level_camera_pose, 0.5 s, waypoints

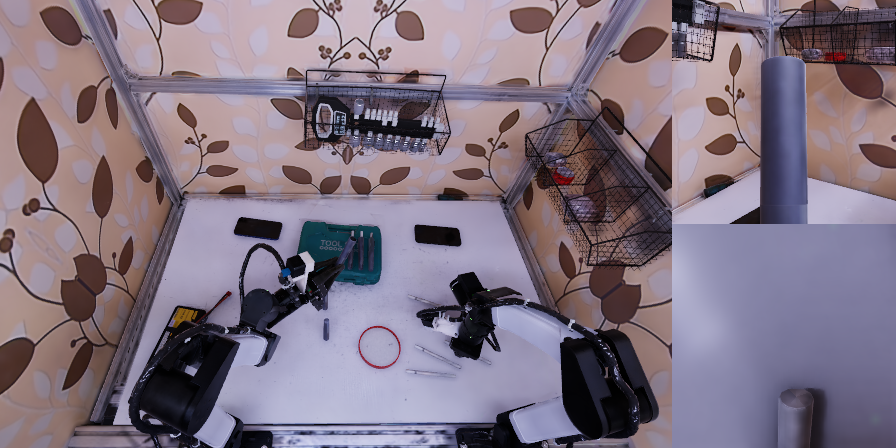R 342 894 327, 2 100 -2, 46 1 89, 22. L 17 655 418, 81 -26 53, 55 -1 -84, 13. Camera 909, 2 77 63, 100 -3 0
R585724332502600498546501589022 L504664355581474553555499416013

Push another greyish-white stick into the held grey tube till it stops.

R585724333501600499546500589023 L504664355581475553555499416000
